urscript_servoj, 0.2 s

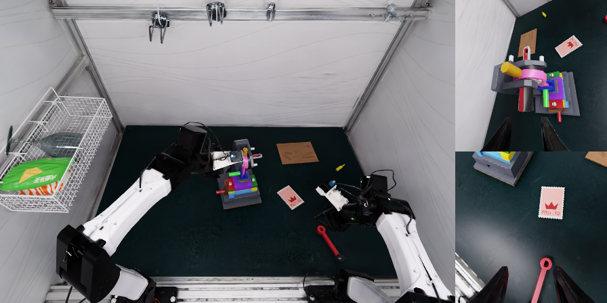R joints -13 59 46 -59 -30 -46, 219 -271 141, 37 42 -83, 63 -77 -11, 52. L joints -30 83 77 -32 16 56, 345 54 267, 51 -62 -60, -82 -15 -55, 37. Camera -121 56 877, 64 -1 -77, -1 -100 1
servoj([-0.2343, 1.0343, 0.8068, -1.0364, -0.5169, -0.8022]) # right
rq_move(114) # right
servoj([-0.5303, 1.4434, 1.3408, -0.5595, 0.2802, 0.9784]) # left
rq_move(154) # left

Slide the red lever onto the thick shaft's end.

servoj([-0.2670, 0.9270, 0.6595, -0.9384, -0.4017, -0.6996]) # right
rq_move(111) # right
rq_move(153) # left
